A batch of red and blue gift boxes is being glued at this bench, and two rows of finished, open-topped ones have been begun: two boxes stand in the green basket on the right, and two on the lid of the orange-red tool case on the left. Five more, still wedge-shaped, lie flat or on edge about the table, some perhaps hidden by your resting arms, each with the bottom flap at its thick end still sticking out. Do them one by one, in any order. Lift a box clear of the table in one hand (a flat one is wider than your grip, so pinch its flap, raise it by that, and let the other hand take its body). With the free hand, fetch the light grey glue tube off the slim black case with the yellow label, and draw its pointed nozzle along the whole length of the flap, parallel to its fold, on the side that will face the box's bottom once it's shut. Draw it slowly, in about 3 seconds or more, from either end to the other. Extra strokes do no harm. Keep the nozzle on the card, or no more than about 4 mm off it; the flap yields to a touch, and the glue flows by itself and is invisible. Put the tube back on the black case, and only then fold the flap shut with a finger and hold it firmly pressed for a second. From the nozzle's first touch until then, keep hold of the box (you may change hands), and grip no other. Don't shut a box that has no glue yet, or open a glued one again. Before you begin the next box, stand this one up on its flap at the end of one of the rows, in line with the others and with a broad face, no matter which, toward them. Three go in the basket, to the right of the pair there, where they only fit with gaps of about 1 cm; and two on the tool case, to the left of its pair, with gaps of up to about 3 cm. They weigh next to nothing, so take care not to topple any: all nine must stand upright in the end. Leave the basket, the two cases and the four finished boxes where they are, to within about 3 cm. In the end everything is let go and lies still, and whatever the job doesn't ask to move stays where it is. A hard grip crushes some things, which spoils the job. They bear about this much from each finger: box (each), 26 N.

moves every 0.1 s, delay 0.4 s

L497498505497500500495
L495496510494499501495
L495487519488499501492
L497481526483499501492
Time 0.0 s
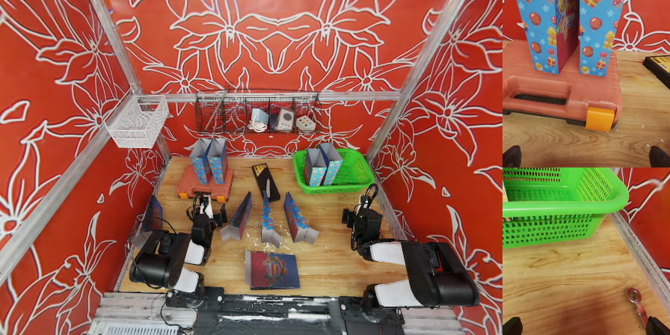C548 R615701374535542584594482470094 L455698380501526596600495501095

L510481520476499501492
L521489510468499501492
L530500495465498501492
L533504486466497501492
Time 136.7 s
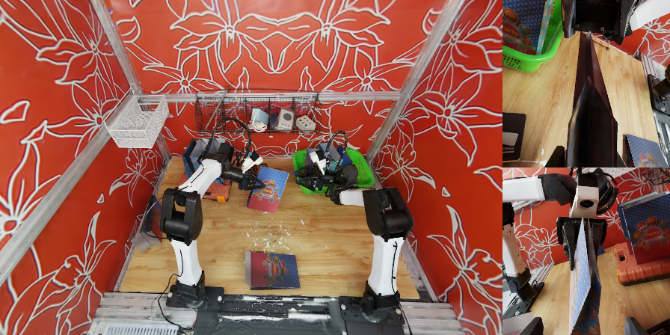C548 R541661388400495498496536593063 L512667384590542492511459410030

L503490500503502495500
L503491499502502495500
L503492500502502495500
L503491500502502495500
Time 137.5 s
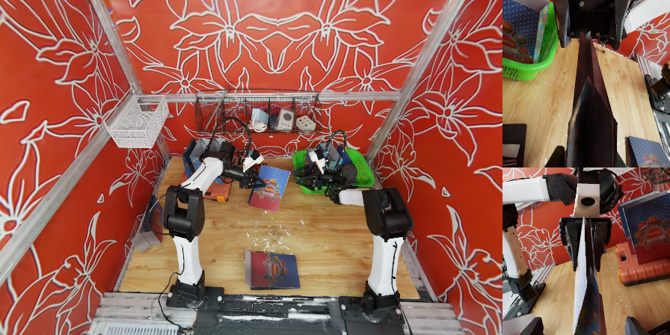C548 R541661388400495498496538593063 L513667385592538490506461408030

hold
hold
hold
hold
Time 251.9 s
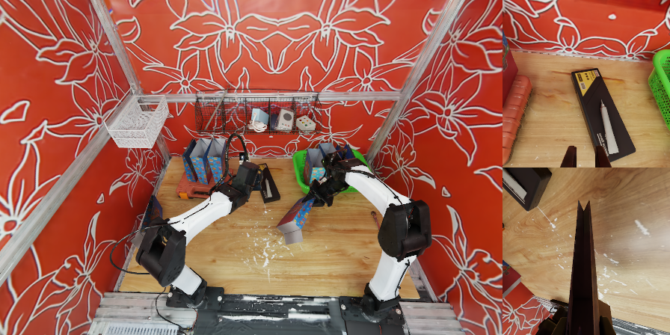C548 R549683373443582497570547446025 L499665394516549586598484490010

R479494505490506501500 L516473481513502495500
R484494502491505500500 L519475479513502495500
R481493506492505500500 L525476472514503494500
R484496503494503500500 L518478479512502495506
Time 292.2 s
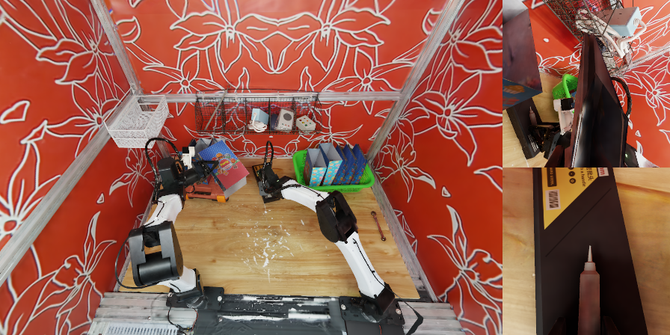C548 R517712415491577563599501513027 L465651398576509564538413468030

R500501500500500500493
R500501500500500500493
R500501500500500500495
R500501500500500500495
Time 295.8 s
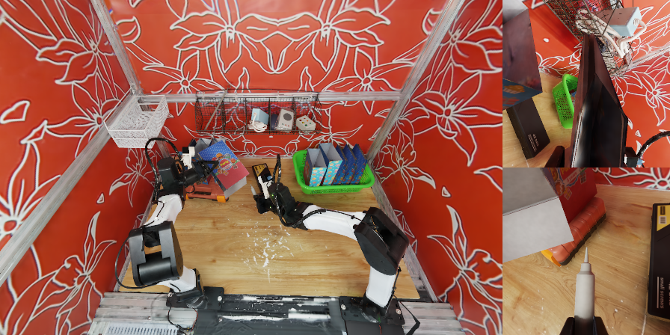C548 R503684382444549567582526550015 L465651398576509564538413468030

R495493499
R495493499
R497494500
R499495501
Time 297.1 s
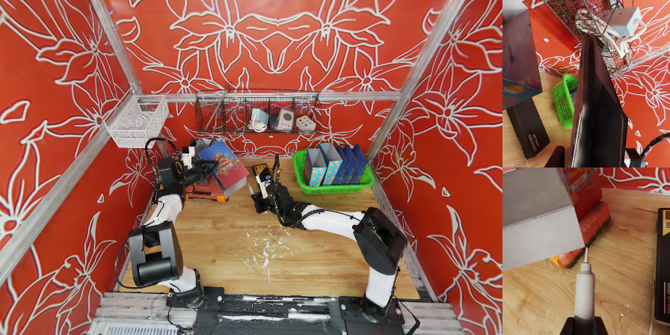C548 R500683382442547567582527551015 L465651398576509564538413468030

R497499500
R494499501
R492499501
R493502500
R494507500
R494510501
R494510502
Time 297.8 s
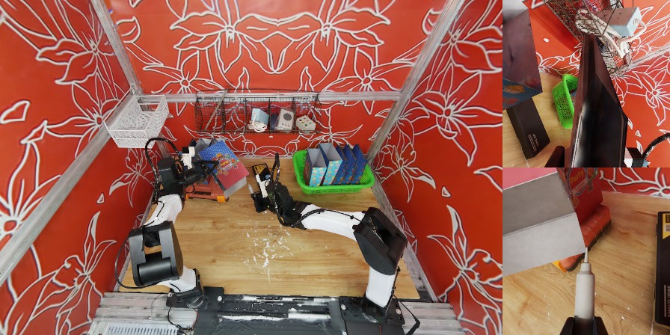C548 R500681383442546567581527552015 L465651398576509564538413468030

R494510502
R496510500497500498500
R497510499497500498500
R499510498497500498500
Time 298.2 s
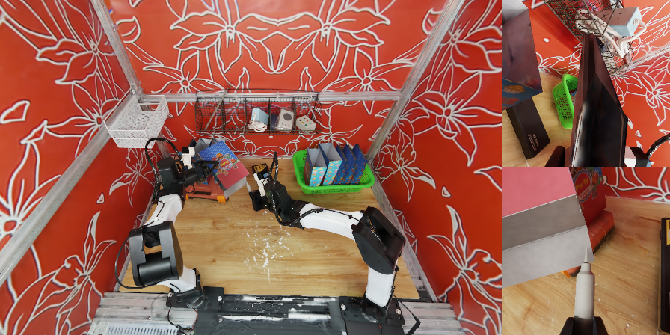C548 R498680383442545568581527552015 L465651398576509564538413468030

R500512498497500498500
R500512498497500498500
R500512498497500498500
R500511498497500498500
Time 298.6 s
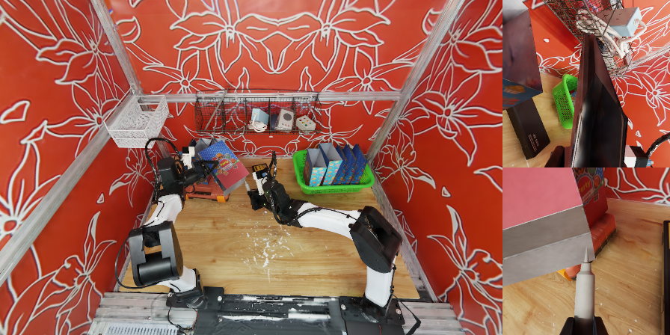C548 R496680384441544568581527552015 L465651398576510564538413468030

R500508498
R500504498
hold
hold
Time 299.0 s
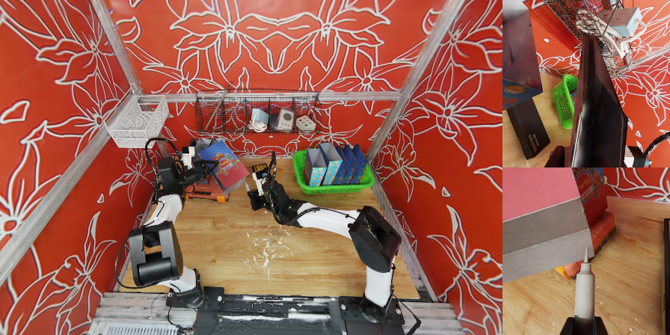C548 R496681384442545568581527552015 L465651398576510564538413468030

hold
hold
R498499499
R497499498
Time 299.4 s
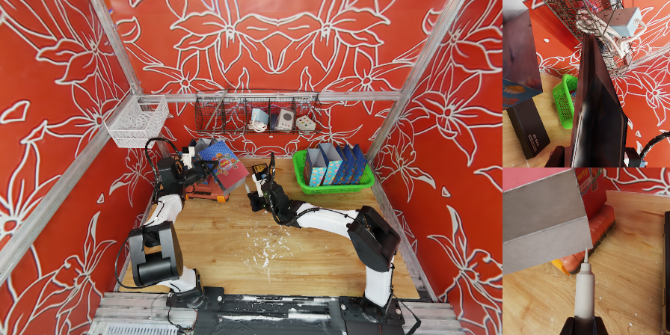C548 R496683384442547567582527551015 L465651398576510564538413468030

R495498497
R494499496
R493499495
R493501495
R493501494
R494501495
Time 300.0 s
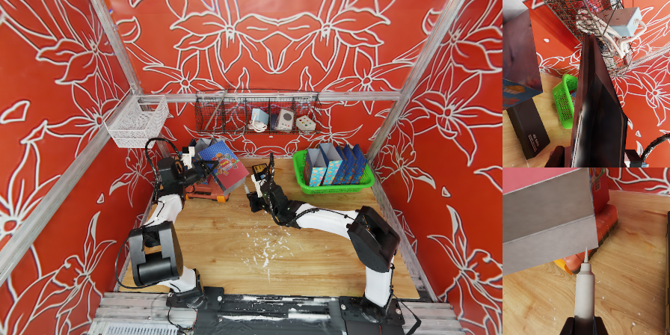C548 R495682383442547566581528552015 L465651398576510564538413468030

R494500495
R494500496
R494500496
R494501496
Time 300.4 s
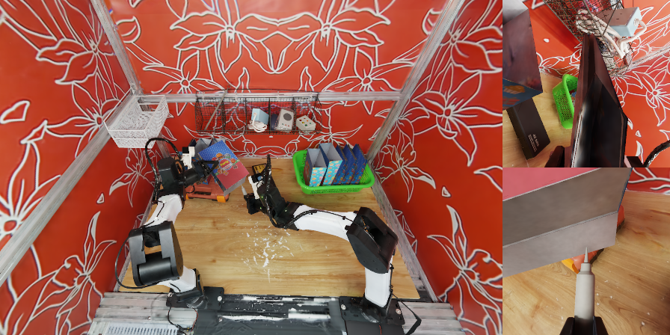C548 R492682380441547566581528552015 L465651398576510564538413468030

R494501495
R494501495
R494500495
R494500495
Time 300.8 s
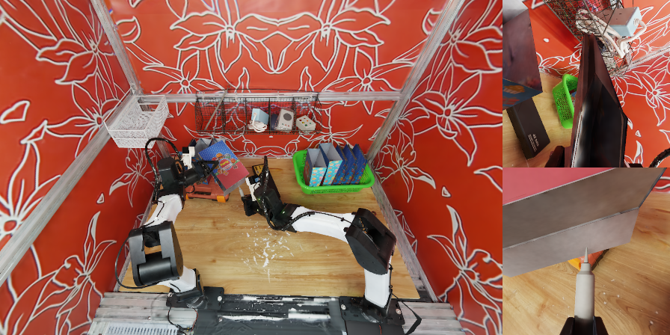C548 R490682378441547566581528552015 L465651398576510564538413468030

R494500496
R494501495
R494501495
R494501495
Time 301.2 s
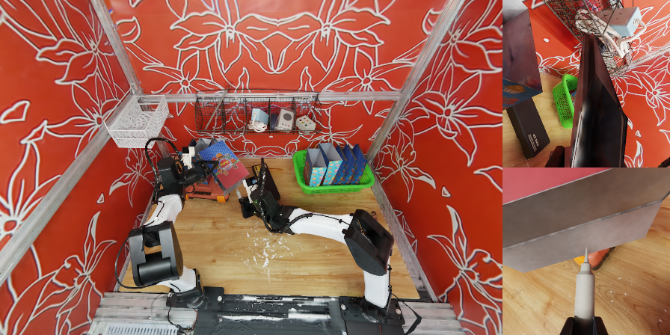C548 R487681376441547566581528552015 L465651398576510564538413468030

R494500495
R494500496
R494500495
R494500495
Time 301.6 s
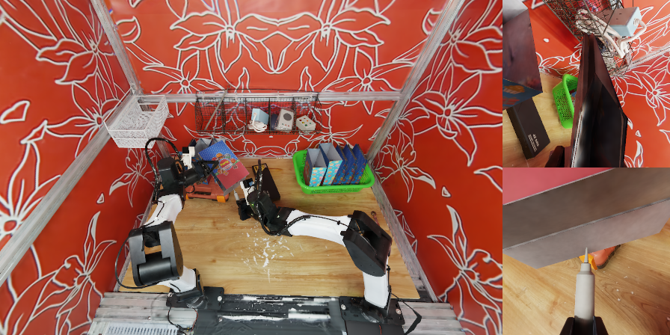C548 R485681374441547566581528552015 L465651398576510564538413468030

R493499495
R493500495
R494500496
R493499495
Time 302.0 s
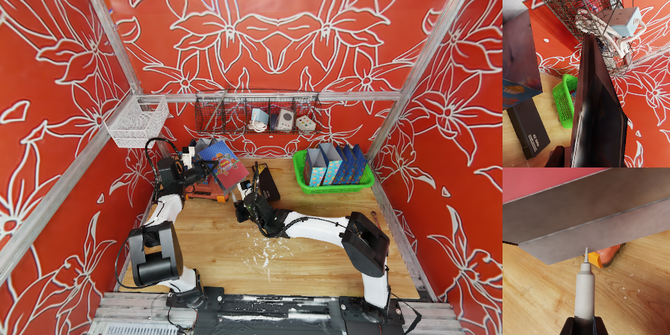C548 R482681371442547566581527552015 L465651398576509564538414468030

R493499495
R493499495
R493498495
R493498495
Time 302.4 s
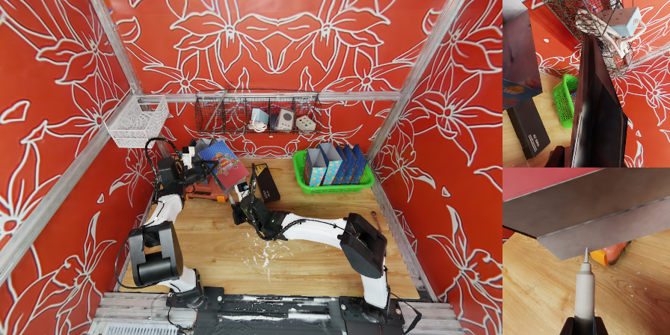C548 R480681369442547566581527552015 L465651398576509564538414467030

R492498495
R492498495
R494498497
R495498497
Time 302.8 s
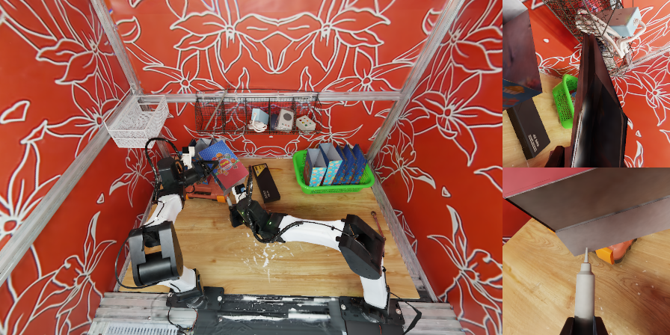C548 R477681367442548566581527552015 L465651398576509564538414468030

R495497497
R496497498
R495498497
R497500497
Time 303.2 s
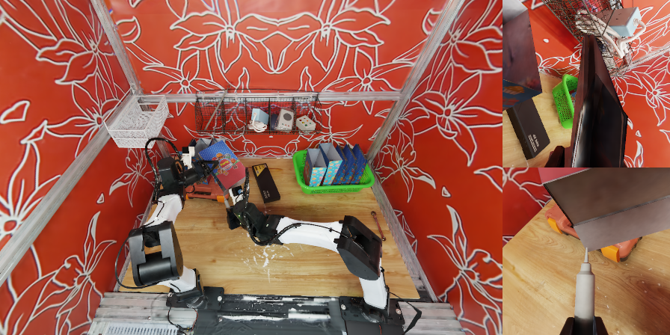C548 R476681365442548566581527552015 L465651398576509564538414467030

R498501499
R500502500
R501502502
R502502502
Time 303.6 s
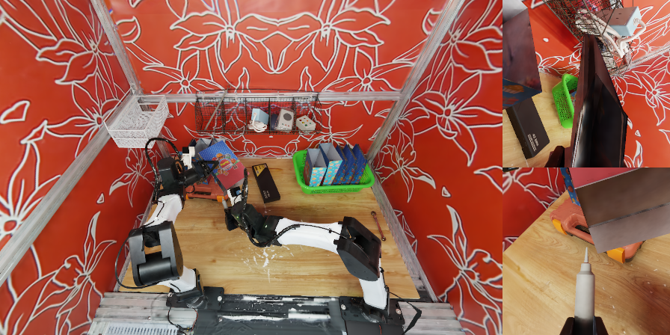C548 R474680364441547566581527552015 L465651398576509564538413468030

R502502502
R502502502
R501502502
R501502501
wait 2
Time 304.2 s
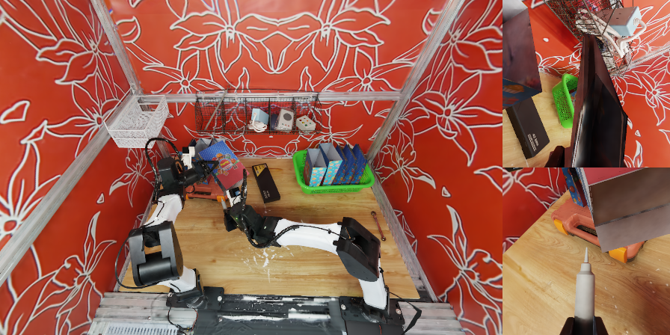C548 R473680363442547567581527552015 L465651398576509564538413468030

hold
hold
R501502496
R502504492
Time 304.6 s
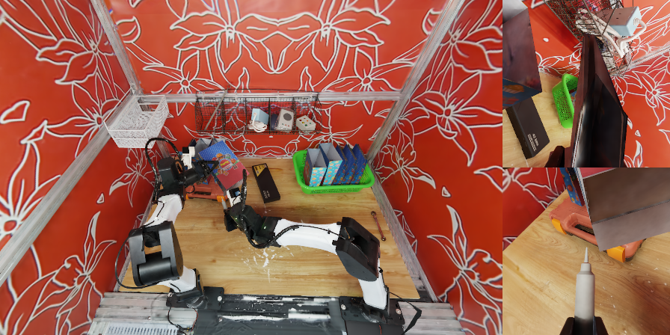C548 R473681363442547567582527551015 L465651398576509564538413468030

R509510491499500501500
R516516491498501501500
R525517503497502501500
R528506516498504504500
R526494521499504506500
R529489528499505506500
R529490527498504504500
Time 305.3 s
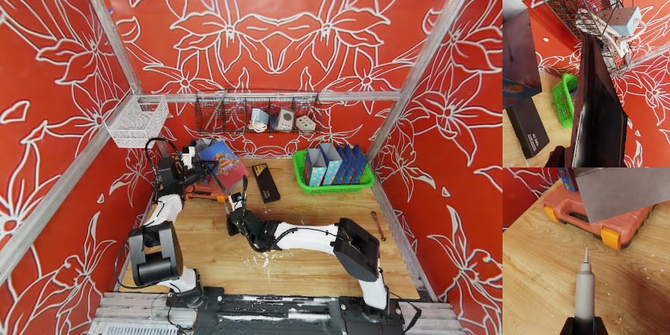C548 R477691361446553565583524550015 L465651398576509564538413468030

R530493525497504502500
R522493516497502502500
R523496516496502499500
R525498518496502496500
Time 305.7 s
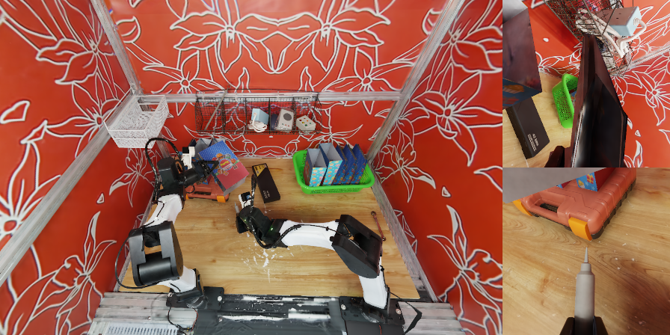C548 R486695368451555568587525543015 L465651398576509564538413468030

R530499524495503494500
R521495519496502496500
R520495523497503495500
R519500525496502493500
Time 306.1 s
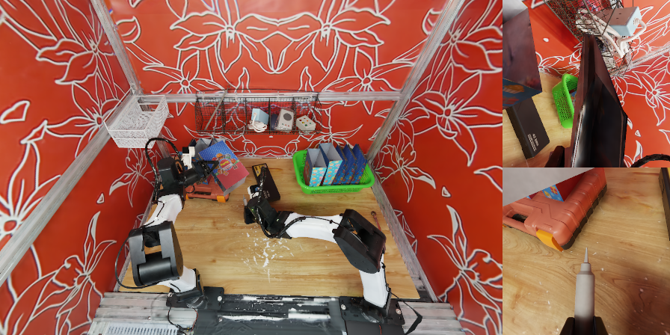C548 R494696376456557569590525537015 L465651398576509564538413468030

R522505530495503491500
R518510521495501492500
R522514523494502490500
R520514525493502489500
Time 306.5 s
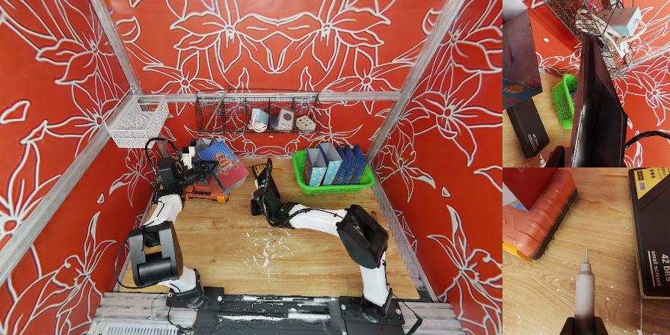C548 R502695385463561570593522530015 L465651398576509564538413468030

R519510533493503489500
R515509522495501491500
R520512523494502490500
R521514525494503489500
